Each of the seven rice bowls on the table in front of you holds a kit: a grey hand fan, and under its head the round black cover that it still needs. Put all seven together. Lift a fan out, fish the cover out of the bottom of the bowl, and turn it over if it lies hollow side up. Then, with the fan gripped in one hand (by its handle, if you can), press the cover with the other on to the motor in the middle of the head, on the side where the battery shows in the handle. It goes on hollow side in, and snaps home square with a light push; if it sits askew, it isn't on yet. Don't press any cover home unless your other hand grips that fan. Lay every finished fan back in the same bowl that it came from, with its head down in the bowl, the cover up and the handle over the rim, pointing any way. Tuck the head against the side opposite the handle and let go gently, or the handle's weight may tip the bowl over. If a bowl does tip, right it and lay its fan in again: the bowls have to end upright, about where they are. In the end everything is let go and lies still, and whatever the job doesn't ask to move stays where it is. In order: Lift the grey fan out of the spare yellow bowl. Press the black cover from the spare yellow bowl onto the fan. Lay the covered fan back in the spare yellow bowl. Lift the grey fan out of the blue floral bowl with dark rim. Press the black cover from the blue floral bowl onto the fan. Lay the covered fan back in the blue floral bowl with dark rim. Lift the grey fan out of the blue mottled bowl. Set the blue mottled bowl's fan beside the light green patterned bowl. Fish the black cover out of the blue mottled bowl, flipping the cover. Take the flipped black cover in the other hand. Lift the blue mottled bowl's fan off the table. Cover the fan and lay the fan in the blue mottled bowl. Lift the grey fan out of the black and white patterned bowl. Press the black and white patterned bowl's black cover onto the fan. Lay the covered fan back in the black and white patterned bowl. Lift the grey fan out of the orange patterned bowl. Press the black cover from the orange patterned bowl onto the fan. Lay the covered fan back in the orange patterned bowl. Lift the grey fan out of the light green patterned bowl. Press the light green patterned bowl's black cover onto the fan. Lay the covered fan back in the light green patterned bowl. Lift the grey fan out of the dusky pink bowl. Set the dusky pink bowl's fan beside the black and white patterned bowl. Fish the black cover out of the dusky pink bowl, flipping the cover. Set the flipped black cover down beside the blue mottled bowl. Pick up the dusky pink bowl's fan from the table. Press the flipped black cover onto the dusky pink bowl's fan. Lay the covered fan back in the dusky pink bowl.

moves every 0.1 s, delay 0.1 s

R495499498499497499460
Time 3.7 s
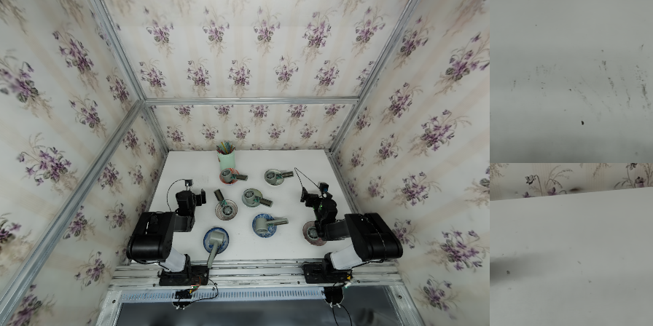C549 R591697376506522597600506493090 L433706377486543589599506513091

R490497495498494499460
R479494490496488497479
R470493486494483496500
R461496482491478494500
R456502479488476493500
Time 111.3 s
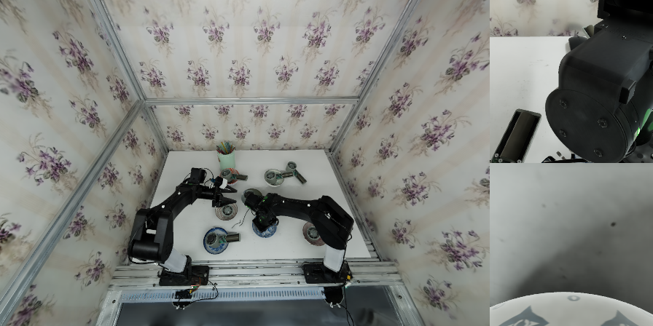C549 R526721332501600500583499555034 L493673350599516496496498400047

R500500500499500500470
R500500500499500500470
R500500500499500500470
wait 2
R500490500
R500481500
R500466500
R499454502
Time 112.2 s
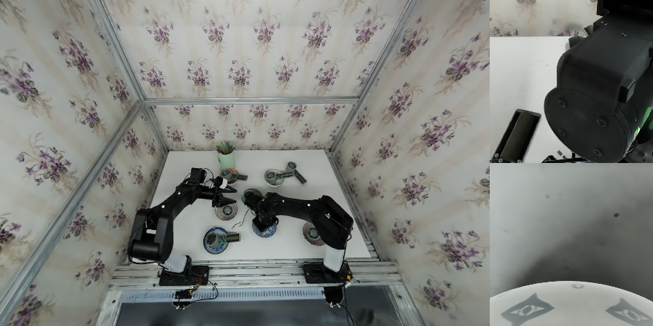C549 R526720332502600499583499555031 L493673350599516496496498400047

R500447501
R501443501500503509490 L507498495500501500500
R503443501499506516490 L514497491499502499500
R504452501497508521490 L523494482499504497500
R500460503496509524490 L528490474499506495500
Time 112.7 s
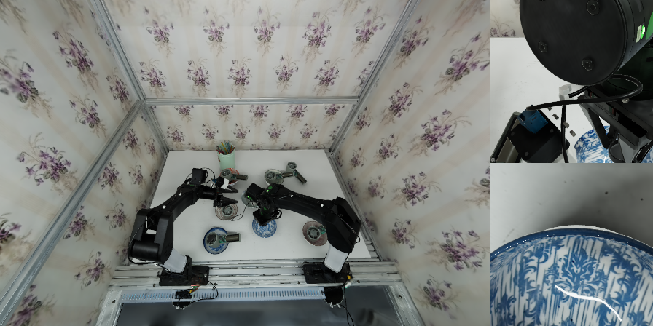C549 R525703333494600497585507552031 L496674348599516494495497400047

R497475500497505518490 L520487482501504496500
R495481498496505519490 L520486492502502496500
R494482500497506522490 L522489497502500496500
R493477502497508527490 L524495499502500497500
R492472506498509529490 L524498503502499497500
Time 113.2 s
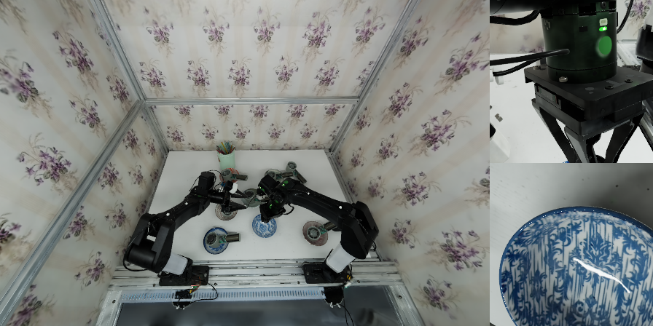C549 R527697333473596491587528541031 L506672341598512487487495401047

R489471507499509531490 L518499509503497498500
R488472506498509531490 L512501510502496498500
R488472506498509531490 L506500507502497499500
R487470507499509531490 L503500505502497499500
R487468508499509532490 L501501503
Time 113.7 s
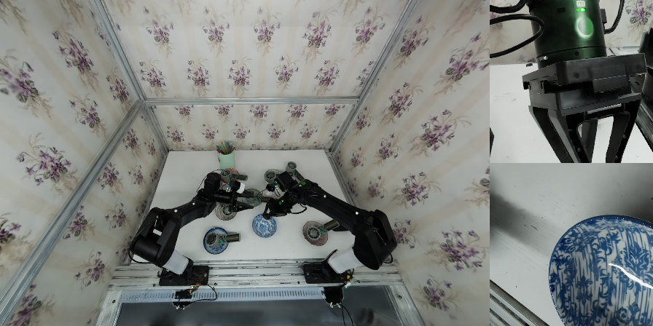C549 R527692335444582491579556525031 L512672342599510487487497401047

R487467508499509532490 L500501502
R488466509500509532490 L500502501
R488465509500509532490 L500503501
R489463509501509532490 L500503500
R490461510501509533490 L500502500
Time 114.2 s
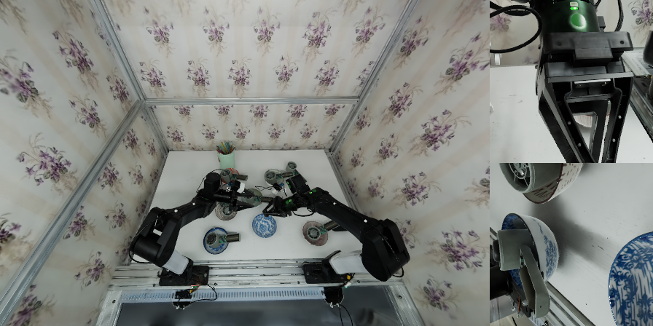C549 R525688337422563495562578510031 L512671343599510488488499401047

R491461510502509532490
R492461510503507529490
R492462509505505524490
R494461509506505522490
R496463508506505521490
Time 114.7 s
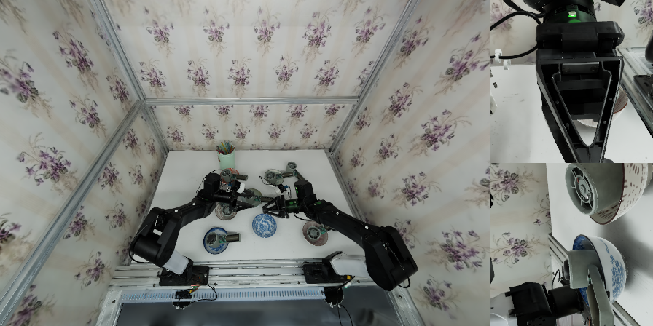C549 R524684339407538503537593495031 L512672343599510489489499401047

R498467506507504517490
R498468505507503516490
R498469505508503515490
R499473504507503513490
R500476503507503512490
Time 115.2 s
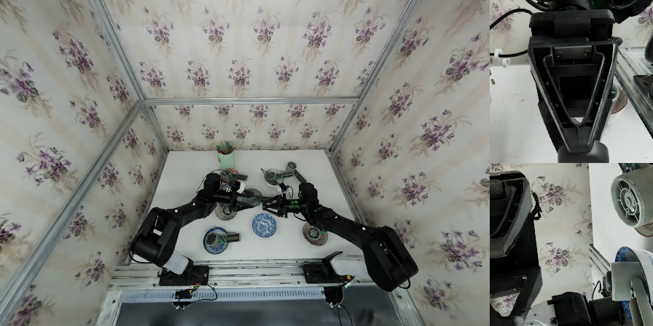C549 R522678340403521509521597491031 L512672343599510489489499401047

R500479503507502509490
R500483502507501507490
R500484501507501505490
R501486501507500504490
R501488500507500503490
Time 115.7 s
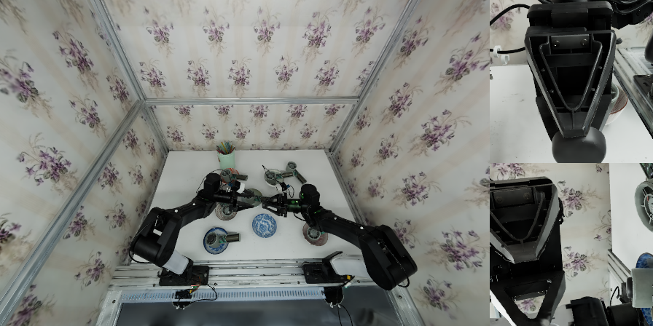C549 R522676341402515511514599491031 L512672343599510489489499401047

R501489500506500503490
R501491499505500502490
R501492499504500502490
R500494499
R500498500
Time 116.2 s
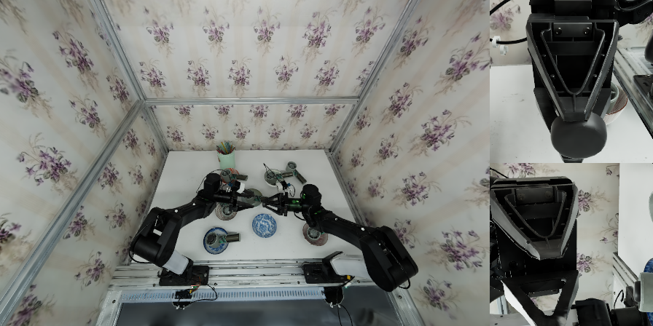C549 R522673341401512512512599497031 L512672343599510489489499401047

hold
hold
hold
L504500498499500498500
L508500496499500495500
L515499495500500493500
